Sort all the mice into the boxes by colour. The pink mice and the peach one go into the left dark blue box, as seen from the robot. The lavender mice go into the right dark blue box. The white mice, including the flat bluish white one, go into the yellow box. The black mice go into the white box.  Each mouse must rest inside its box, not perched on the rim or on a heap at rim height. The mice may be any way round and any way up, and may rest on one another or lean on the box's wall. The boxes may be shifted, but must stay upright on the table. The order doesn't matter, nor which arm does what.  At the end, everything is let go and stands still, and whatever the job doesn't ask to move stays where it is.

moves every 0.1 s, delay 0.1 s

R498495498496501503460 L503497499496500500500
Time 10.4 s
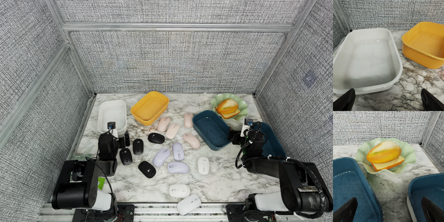C551 R601691380504534594600502496093 L438700378498536593600500502093

R496490496492502507460 L506493498493500499500
R494483495488504512460 L509488498490499499485
R491478496486506515473 L511485499489499499485
R490490492481508516482 L511493495484498498492
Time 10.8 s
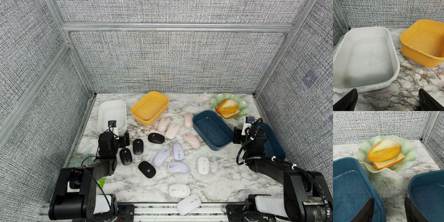C551 R600687379503540592600507494037 L440697378499541591600500501083

R491505487477509517500 L510500491480497498500
R493515483474511516500 L510507490478496498500
R493515482475512516500 L511510489479496498500
R493512483476513515500 L510513488479496498500
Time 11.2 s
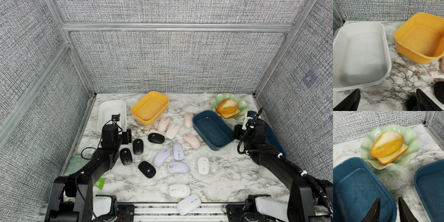C551 R597685378501556583597520485026 L445695377499554584600499501079

R493513484477513515500 L510515488479496498500
R493514484477514514500 L510515489479496498500
R492513484477515513500 L510514489480496498500
R491511485477515512500 L510513489480495499500
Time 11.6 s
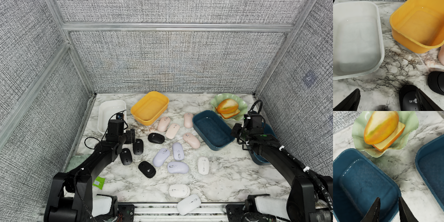C551 R595688375501573569590529469026 L449699375500569572600498502079

R492509485478516512500 L510512489481495499500
R493509483478516511500 L511511490481495499500
R492509482477516510500 L510511489481495499500
R490508482477516510500 L510511489481496499500
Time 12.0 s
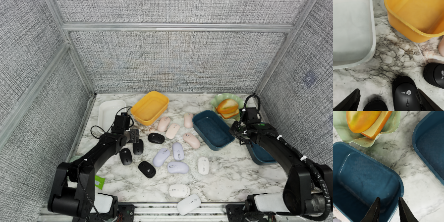C551 R594691372501585552581530450026 L453702373500581558600497505079

R489508482477516509500 L511511488481496500500
R489508481477517508500 L511511487481496500500
R489508480477517508500 L512510487480496500500
R492505483482513505500 L507507489485496500500
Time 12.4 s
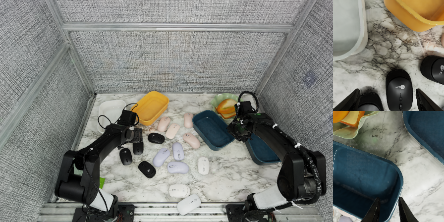C551 R591693369500594534570524433026 L457706371499590543600498507079

R492504483483512504500 L507506489486496499500
R492503483484511504500 L508506488487497499500
R492503486485511504500 L509506490487498499500
R493504486485511503500 L510506490487498499500
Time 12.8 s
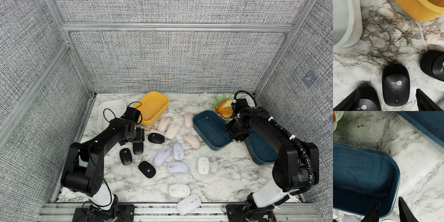C551 R589695366499598521561517423026 L460708369498595532600498510079

R493503486485510502500 L509505490487498499500
R492502486485510502500 L509505490488497499500
R493502486486509501500 L508504491489498500500
R495501487489506501500 L505503491491498500500
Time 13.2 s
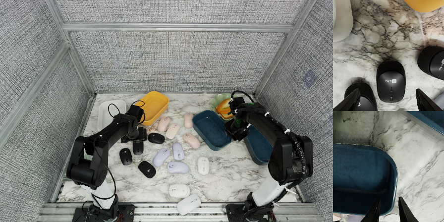C551 R588696365498599511553510416026 L462709368499597523599498511079

R497500489492504500500 L502502492494498500500
R497499491494502500500 L501500493496498500500
R498498493495501500500 L501500495497498500500
R498499494495501500500 L501500495497499500500
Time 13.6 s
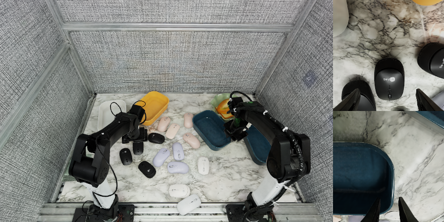C551 R587696363498600506550506413026 L463710367499598519599499511079

R498499495496500500500 L501500495497499500500
R499500495 L501500497
R499500497 L501500498
hold
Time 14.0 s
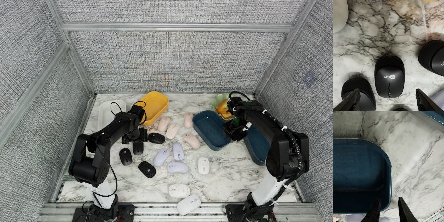C551 R587696362498600502549503413026 L463710365499599517599499512079

hold
hold
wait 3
R500513500
R500526500
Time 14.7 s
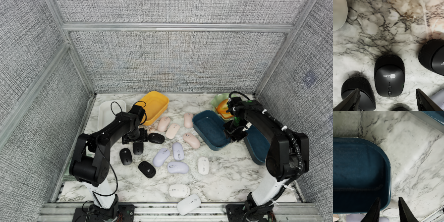C551 R587696362498600502549503413026 L463710365499599516599499513079

R501538499
R501544498
R500530502
R500516504
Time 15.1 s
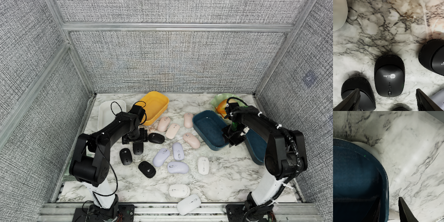C551 R587706360498600500549500413026 L463710365499599516599499513079

R499505506504500500500
R500504502
R500504499
R501504498
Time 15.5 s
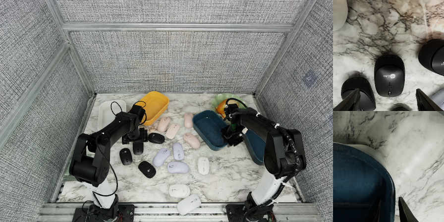C551 R587708362498600502550503413026 L463710365499599516599499513079

R501502497500501500474
R501500499500500500474
R501499499500500500491
R502500496499500499494
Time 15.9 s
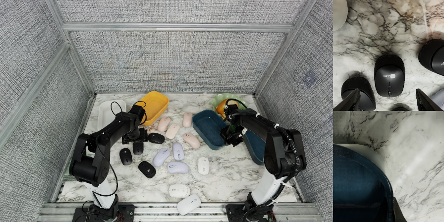C551 R586709363497600504549505413007 L463710365499599516599499513079

R503500495498500499494
R503500495498500499494
R505500491
R508500486
R513499479 L502512503
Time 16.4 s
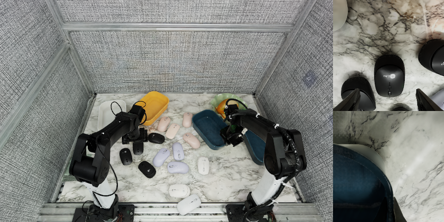C551 R586709362497600504549505413007 L463710365499599516599499513079

R517500473 L503524504
R521501468497500499494 L502535503
R524503465496499498495 L500541498
R524504464495499498495 L499530497
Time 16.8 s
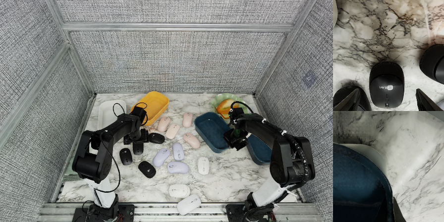C551 R590708357496600508548509413005 L464716367499599516599499512079

R524504463494498497495 L500517499
R518505471493498497496 L500506500
R512505478492498497496 L499504498
R509506484492498497496 L499505495
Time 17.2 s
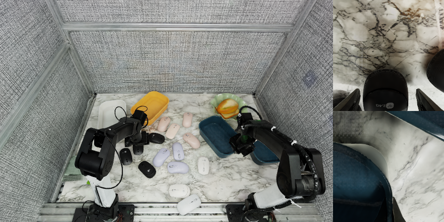C551 R594707351495599510547511413005 L464721368499598517599499512079

R508506485492498497496 L498505493
R508506485492498497496 L498504493
R508506485492498497496 L499502496
R507506485492498497496 L499500499500499500461
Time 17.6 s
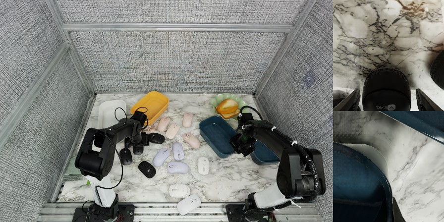C551 R595707351495599510548511413005 L464722366499599516599499512079

R506505485492499497496 L500499500500499500461
R505505485493500497496 L500499500500499500480
R504505486493500497496 L500499500500499500481
R504505486493500497496 L500499500500499500481
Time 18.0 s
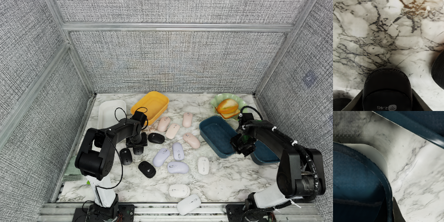C551 R595707350495599509549511413005 L464723366499599516599499513060

R504505486493500497522 L500493500
R504505486493500497522 L500486500
R501492495498500499516 L500471500
R495473520510500503500 L500457501
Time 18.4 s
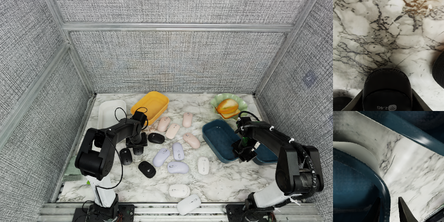C551 R598710340501600492550492414026 L464722365499599515599499514060

R493460531515501504500 L501444503
R492451535517501505500 L500440502
R492460534518501505500 L499458497
R492473530517501505500 L498477494
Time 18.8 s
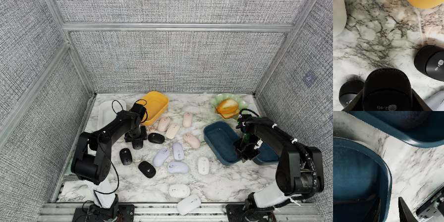C551 R598703340502599488550489414026 L464708368499598518599498514060

R492484527516501505500 L497491492497501501490
R491487530516501505500 L498493495
R491487532518502505500 L500493499
R491487534518502505500 L500492501
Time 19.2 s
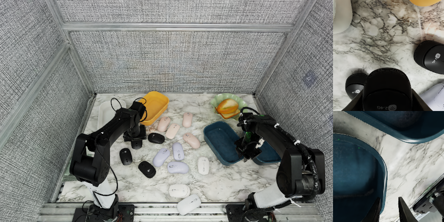C551 R599700338502599487550487415026 L464706366499599515599499514060

R491488533518501505500 L500492503
R492492530515501505500 L501493503
R494497523511501504500 L500495502
R496500516507501502500 L500497501
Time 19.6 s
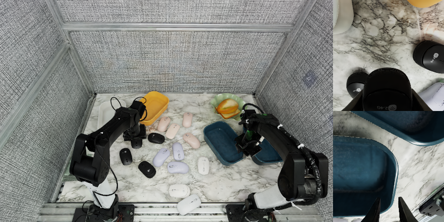C551 R597697343499600497550498414026 L464704366499599515599499514060

R498501512505501501500
R500500507
R501500504
hold
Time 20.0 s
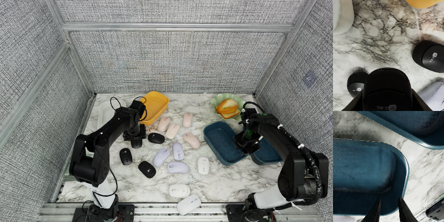C551 R596697347497600503550504413026 L464704366499599515599499513060

hold
hold
R500501498
R500501498
R501501498
R501501498
R501501498
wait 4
R490501499499498499500 L496499506501504501490
R480501499500497499500 L491498512502509501490
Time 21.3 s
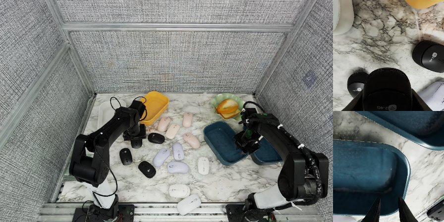C551 R596697347497600503549504413026 L464704366499599516599499513060

R468501499500496499500 L487496520503515502490
R461501500501496498500 L482497525503518502490
R459501501502497498540 L481499528502521503490
R459502503502498498540 L482504528501523504490
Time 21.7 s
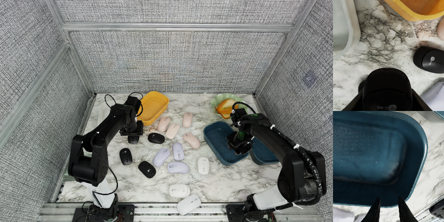C551 R586697346498600503555504417035 L460699372500598521600500501060

R460502506503499498532 L483507527500524504490
R459502508503499497512 L483508526500525504490
R458501508504499497507 L483506527501525504490
R458501508504499497500 L483506527501525504490
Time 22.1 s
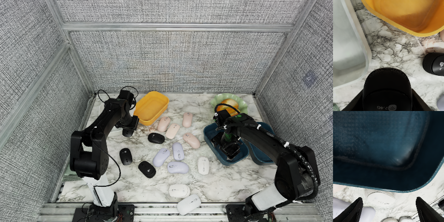C551 R572697346499600504561504420077 L453697381501597524598504480060

R459503507504499498500 L484507528501525504490
R459504506503499498500 L484508528501525504490
R459506506503498497500 L484509527501525505490
R458507506503498497500 L484510526501525505490
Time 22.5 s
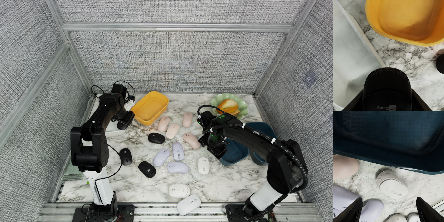C551 R558698347501600506564504424077 L447695390502596528591510459060

R458507506504498497500 L484511526501525505490
R458507505504498497500 L484512526501524504490
R458507505504497498500 L484514526501524504490
R458508505503497497500 L484515525500524504490
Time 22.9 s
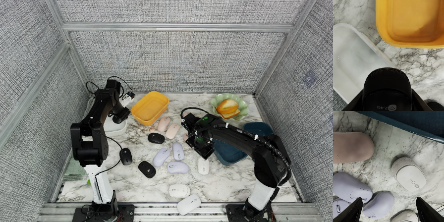C551 R543699347502600508569505427077 L441694399503595532579518441060

R459508505503497497500 L485515525500524505490
R459509504502497496500 L486516525501524505490
R461509501502497496500 L486517524501524505490
R462509500502497495500 L485518524500524505490
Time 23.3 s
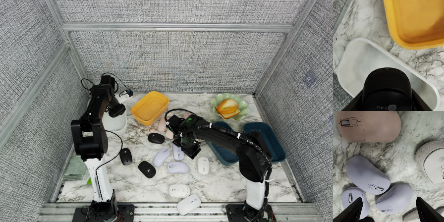C551 R528701349502599512572507431077 L434694408504593536563525427060

R463510499501496495500 L484519525500524505490
R463510500501496494500 L485520525500524505490
R467510499501496494500 L487522521500522504490
R473510498501497494500 L490523518499520503490
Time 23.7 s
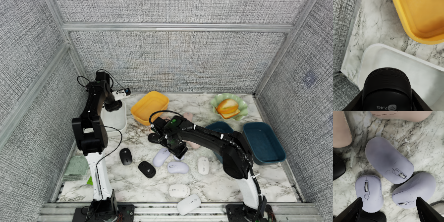C551 R513703350502599514576508435077 L428694417505592540544534417060

R481510497500498494500 L493523514499517502490
R491508497500499494500 L497521508498513501490
R493508498500499494500 L498521506497511500490
R494508498500499494500 L498520506497509499490
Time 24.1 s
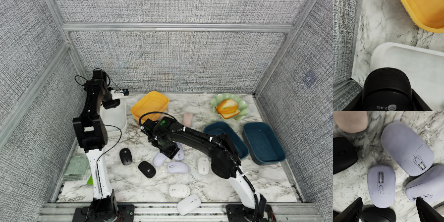C551 R505704350503599515578507437077 L424695422506591541529538412060

R491508498500498495500 L498521507498508499490
R493509497500498495500 L498524504497507499490
R495510496500498495500 L498524504496506499490
R496509497500499495500 L499523505497506498490
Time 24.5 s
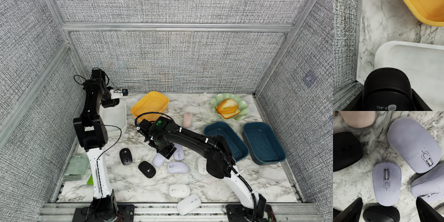C551 R501704350504599515579507439077 L423695424506590542522540411060

R495509498500499495500 L498522505497505498490
R495509498500499495500 L498523503496505498490
R498509497500499495500 L499521503496504498490
R502509496500499495500 L501522501496503497490
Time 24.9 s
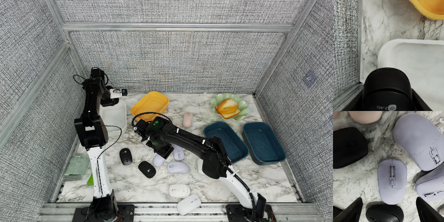C551 R498704351504599516579507439077 L421695426506590543517542411060

R503508497500499495500 L503523498495502496490
R503508498500500496500 L503523498495501496490
R502508498500500496500 L503523498496501496490
R502509498500500496500 L502522499496501496490
